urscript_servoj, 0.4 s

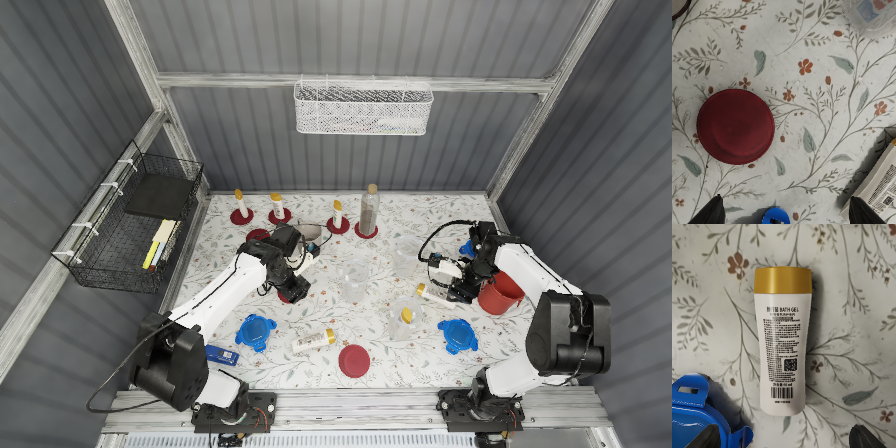R joints -3 89 62 -57 -10 -65, 284 -290 87, 9 18 -98, 88 -47 -1, 67. L joints -23 83 64 -55 6 19, 272 167 128, 20 -21 -96, -70 -72 1, 67. Camera -125 66 893, 63 -2 -78, -1 -100 1
servoj([-0.0599, 1.5569, 1.0756, -0.9966, -0.1806, -1.1282]) # right
rq_move(76) # right
servoj([-0.4082, 1.4565, 1.1196, -0.9650, 0.1030, 0.3363]) # left
rq_move(76) # left

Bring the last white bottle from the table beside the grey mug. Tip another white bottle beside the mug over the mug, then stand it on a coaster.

servoj([-0.0599, 1.5569, 1.0756, -0.9986, -0.1806, -1.1283]) # right
rq_move(74) # right
servoj([-0.8365, 1.5673, 1.1574, -1.2061, -0.0348, 0.4235]) # left
rq_move(75) # left
